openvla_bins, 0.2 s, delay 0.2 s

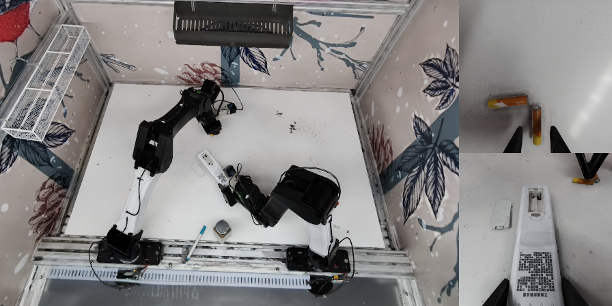R -12 110 1009, -54 -35 76, 79 -53 32, 49. L -58 -96 1101, 25 36 90, 43 79 -43, 27. Camera 945, 2 -49 -87

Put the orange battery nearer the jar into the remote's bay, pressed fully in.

128 128 128 128 128 128 71 128 130 130 127 128 129 82
